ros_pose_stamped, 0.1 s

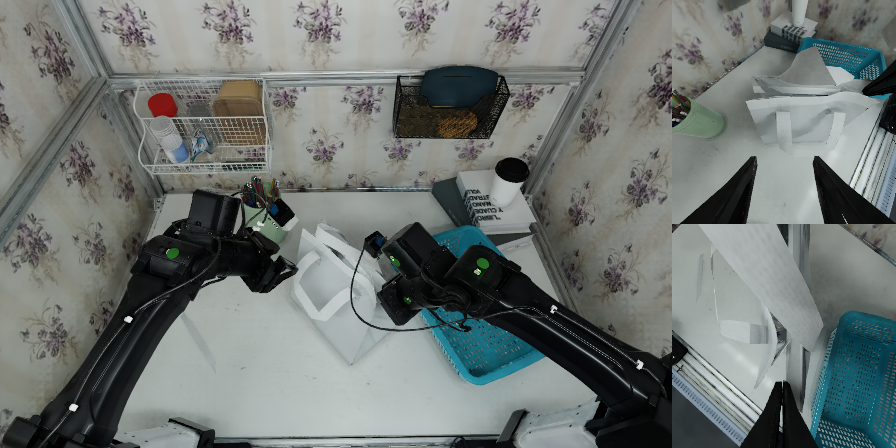R 228 -66 244, 40 31 -86, 63 -78 2, 0. L 282 131 290, 44 -58 -68, -79 -62 1, 55. Camera -145 35 886, 65 -1 -76, -1 -100 0
right_pose: {position: {x: 0.2275, y: -0.0659, z: 0.2439}, orientation: {x: -0.909, y: -0.323, z: -0.251, w: 0.080}}
right_gripper: {position: 0.0000}
left_pose: {position: {x: 0.2818, y: 0.1308, z: 0.2898}, orientation: {x: 0.826, y: -0.400, z: 0.355, w: 0.178}}
left_gripper: {position: 0.0546}

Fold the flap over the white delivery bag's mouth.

right_pose: {position: {x: 0.2046, y: -0.0787, z: 0.2545}, orientation: {x: -0.906, y: -0.325, z: -0.257, w: 0.088}}
left_pose: {position: {x: 0.2818, y: 0.1307, z: 0.2898}, orientation: {x: 0.826, y: -0.400, z: 0.355, w: 0.177}}
